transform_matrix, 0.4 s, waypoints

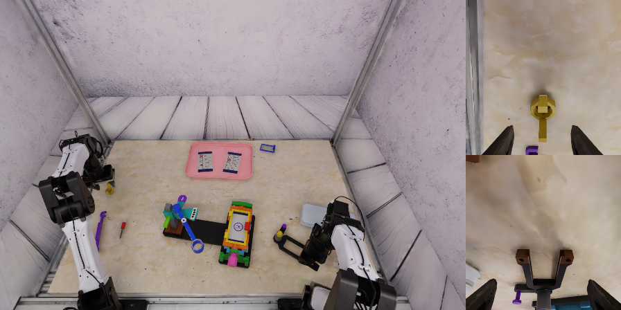R 176 -323 51, 14 20 -97, -83 55 -1, 88. L 445 463 50, 0 1 -100, 27 -96 -1, 54. Camera -133 -67 892, 66 0 -75, 0 -100 0
right matrix: -0.533 -0.834 0.143 0.176 -0.809 0.552 0.204 -0.323 -0.249 -0.007 -0.969 0.051; gripper: 0.088
left matrix: 0.962 0.273 0.000 0.445 0.273 -0.962 0.012 0.463 0.004 -0.011 -1.000 0.050; gripper: 0.054

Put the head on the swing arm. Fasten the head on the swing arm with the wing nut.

right matrix: -0.522 -0.839 0.153 0.178 -0.813 0.544 0.208 -0.319 -0.258 -0.015 -0.966 0.026; gripper: 0.089
left matrix: 0.967 0.256 0.010 0.447 0.256 -0.967 0.007 0.462 0.011 -0.004 -1.000 0.023
